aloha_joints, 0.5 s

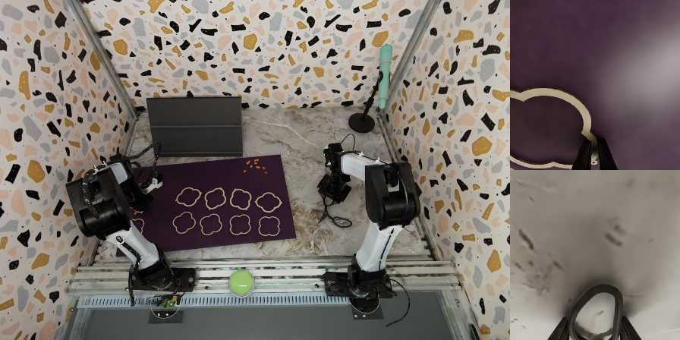R joints 10 106 62 -47 -1 44, 301 -254 15, 0 1 -100, -57 -82 0, 39. L joints 27 98 54 -46 -2 57, 244 432 24, 1 2 -100, -50 -86 -2, 5. Camera -199 -11 928, 56 4 -82, 3 -100 -2
[0.480, 1.716, 0.941, -0.798, -0.030, 0.993, 0.06, 0.174, 1.856, 1.076, -0.816, -0.016, 0.764, 0.42]

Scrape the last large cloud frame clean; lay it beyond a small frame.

[0.476, 1.724, 0.935, -0.798, -0.033, 0.990, 0.22, 0.174, 1.856, 1.076, -0.816, -0.016, 0.764, 0.00]
